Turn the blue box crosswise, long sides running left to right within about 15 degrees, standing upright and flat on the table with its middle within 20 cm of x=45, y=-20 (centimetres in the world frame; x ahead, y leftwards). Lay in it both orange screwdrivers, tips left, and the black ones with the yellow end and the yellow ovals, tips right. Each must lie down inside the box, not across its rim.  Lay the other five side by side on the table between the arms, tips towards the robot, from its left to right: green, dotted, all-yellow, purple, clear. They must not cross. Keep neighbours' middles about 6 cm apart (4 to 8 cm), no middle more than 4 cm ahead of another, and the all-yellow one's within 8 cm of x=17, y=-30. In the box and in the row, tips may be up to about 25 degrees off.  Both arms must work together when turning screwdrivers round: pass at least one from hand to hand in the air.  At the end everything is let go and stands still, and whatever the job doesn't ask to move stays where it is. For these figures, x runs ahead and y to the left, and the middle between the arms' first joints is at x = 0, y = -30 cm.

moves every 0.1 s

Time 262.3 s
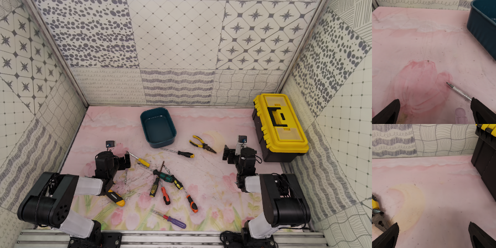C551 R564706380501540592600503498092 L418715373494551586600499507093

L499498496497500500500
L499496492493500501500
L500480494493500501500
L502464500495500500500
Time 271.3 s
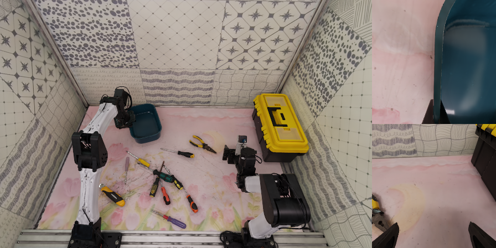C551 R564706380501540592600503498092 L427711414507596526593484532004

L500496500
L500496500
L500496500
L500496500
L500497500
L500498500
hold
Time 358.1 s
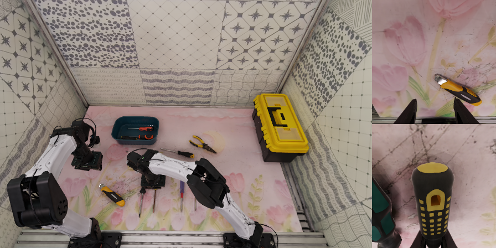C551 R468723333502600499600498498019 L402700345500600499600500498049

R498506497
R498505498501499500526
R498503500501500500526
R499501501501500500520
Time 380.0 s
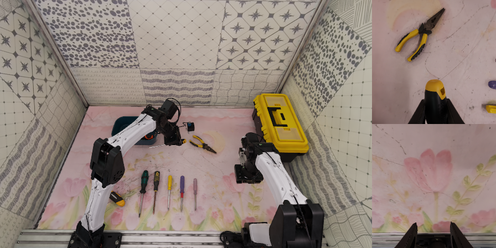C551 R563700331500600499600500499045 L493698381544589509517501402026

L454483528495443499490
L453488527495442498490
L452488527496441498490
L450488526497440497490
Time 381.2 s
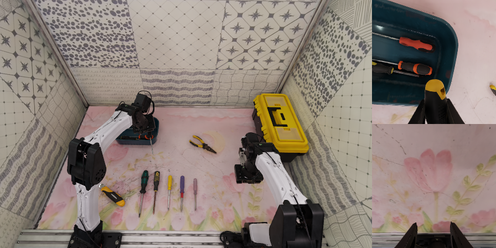C551 R563700331500600499600500499045 L454697399509592539595480525026

L443495521507439497490
L443498521507439498490
L443502521507439499490
L442509520506439501490
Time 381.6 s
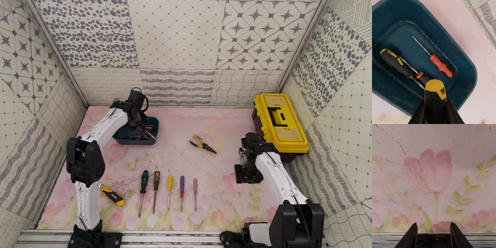C551 R563700331500600499600500499045 L442695405494590544570473566026

L440514516505439502490
L444514518507443502490
L447511520510446502490
L458516517510458503490
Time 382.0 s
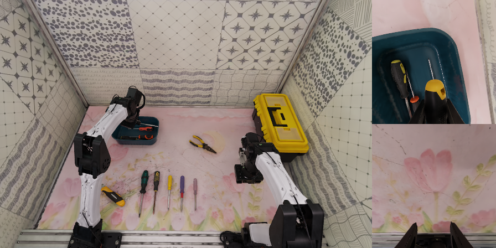C551 R563700331500600499600500499045 L428700413474588539521466592026

L467523512509469504490
L477537502504481506490
L483549499501488507490
L485553496499492507490
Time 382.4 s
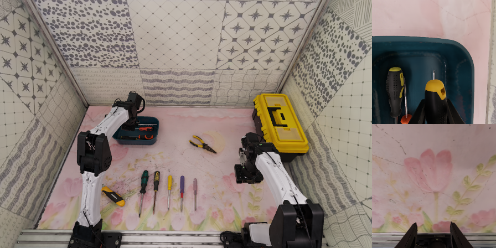C551 R563700331500600499600500499045 L424710414468588536504463593026

L486549497499495507490
L486534500500496507490
L486522502500496507490
L486512503501496507490
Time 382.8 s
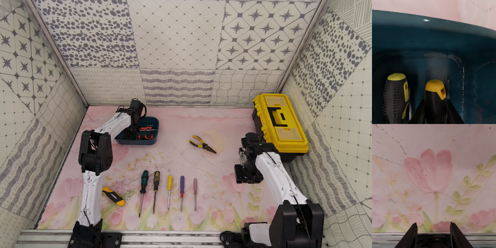C551 R563700331500600499600500499045 L424720413467588535503464593026

L486509500500497508490
L486508499499497508490
L485508497499497508490
L485509496498497508490
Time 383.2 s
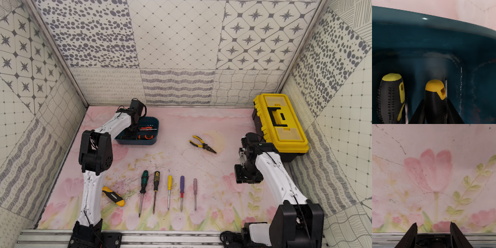C551 R563700331500600499600500499045 L424720414467587536502463593026

L486509496498497508490
L487507496498497507514
L490505497498498505510
L493502498499498503508
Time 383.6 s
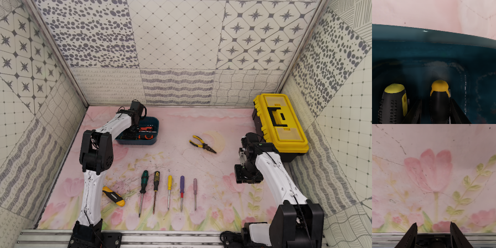C551 R563700331500600499600500499045 L421721413462586534502464593036

L496501498
L499502498
L501502498
L502502498
L502501498
L502500499
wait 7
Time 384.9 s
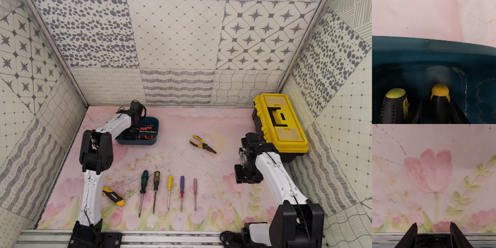C551 R563700331500600499600500499045 L420722413460585534502464593036

L500493495498501500500
L499486491497501500500
L500466492
L501445494
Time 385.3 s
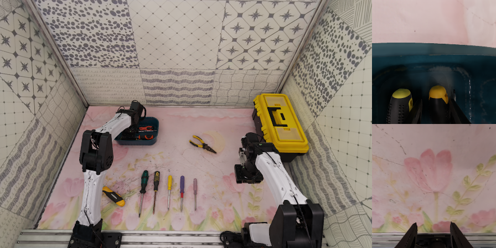C551 R563700331500600499600500499045 L419720411459586529502469595036

L502429502504501499500
L503421508508502498500
L501431489504508496500
L499442471500514494500
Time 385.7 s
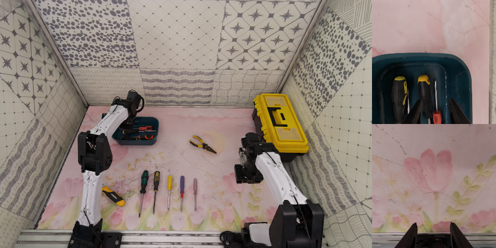C551 R563700331500600499600500499045 L420706413460586532503466594036

L498451446494522493506
L498456436492528491506
L497465432491532490507
L499472433490535489500
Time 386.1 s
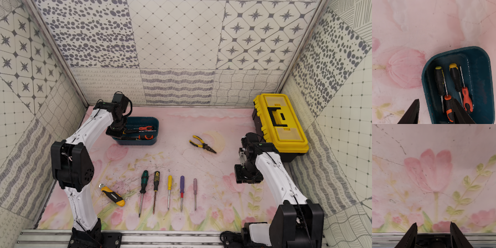C551 R563700331500600499600500499045 L418694392473592528520477595043

L501482431489536490506
L503488430488537491500
L503495429488538492506
L503498430489537492500
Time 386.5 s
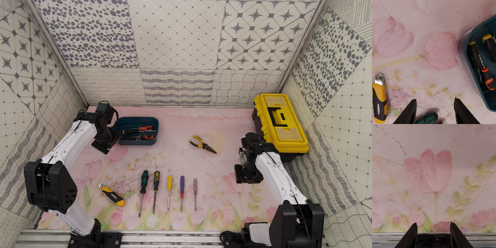C551 R563700331500600499600500499045 L416692365491598517551490585051

L502504431489536493506
L501509432490536495505
L501514436490534496506
L500518440491532497500
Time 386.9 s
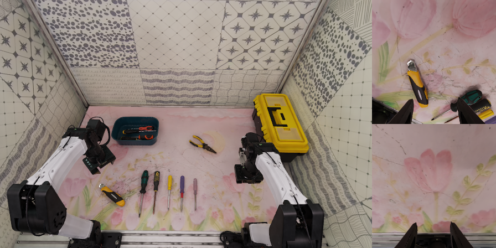C551 R563700331500600499600500499045 L415696343499600503575499566058

L500514455494526498500
L500510468497520498500
L500503485501513498500
L500500495503508498500
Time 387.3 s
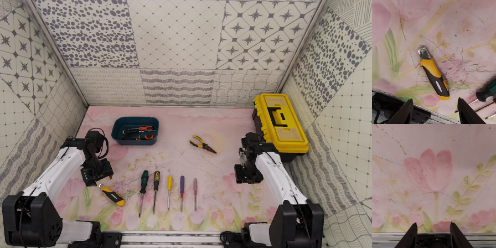C551 R563700331500600499600500499045 L414700332499600496585503552059

L501498500504505498500
L501497501504503498500
L501497501504502499500
L501497501504502499500
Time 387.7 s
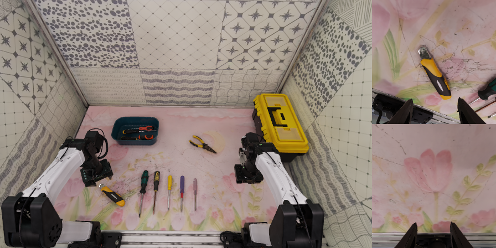C551 R563700331500600499600500499045 L414700331499600496587503550059

L501497502504501499500
L501499503503501499500
L501500503
L501501502
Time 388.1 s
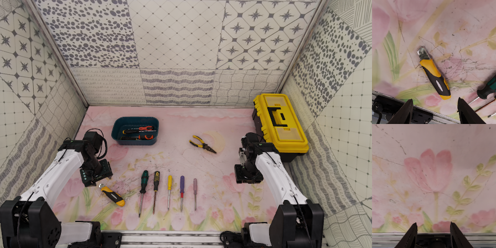C551 R563700331500600499600500499045 L414699332500600499587501549059

hold
hold
hold
hold
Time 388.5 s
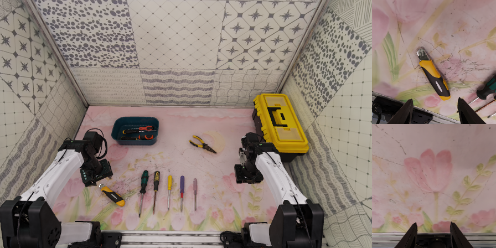C551 R563700331500600499600500499045 L414700332500600499587500549059

hold
hold
hold
hold
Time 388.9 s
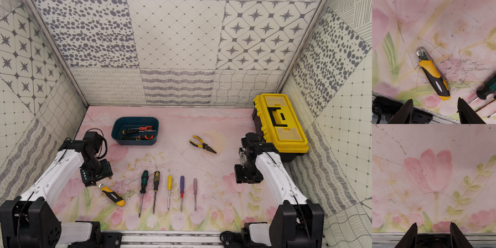C551 R563700331500600499600500499045 L414700332500600499587500549059

hold
hold
hold
hold
